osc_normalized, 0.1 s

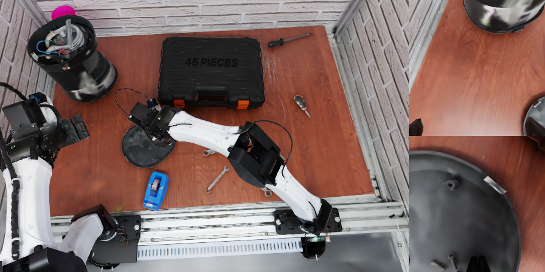R 300 133 23, 28 10 -96, 40 -92 2, 3. L 269 404 165, 53 18 -83, 34 -94 1, 94. Camera -21 19 856, 35 -2 -94, -4 -100 1

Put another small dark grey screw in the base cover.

[0.000, 0.000, 0.000, 0.000, 0.000, 0.000, 1.00, 0.000, 0.000, 0.000, 0.000, 0.000, 0.000, -1.00]
